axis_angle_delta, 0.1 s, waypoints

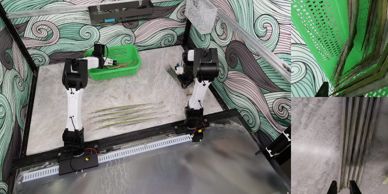R 259 -367 45, 4 0 -100, 19 -98 1, 18. L 591 132 102, 84 8 -54, -54 31 -78, 29. Camera -509 94 929, 63 -17 -75, -26 -97 0

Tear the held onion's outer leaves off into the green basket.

right position: -1.0 1.9 2.9; rotation: -0.01 0.11 0.99 13.4; gripper: 3.2
left position: -2.2 -0.4 5.9; rotation: -0.99 -0.15 -0.08 15.3; gripper: 3.0
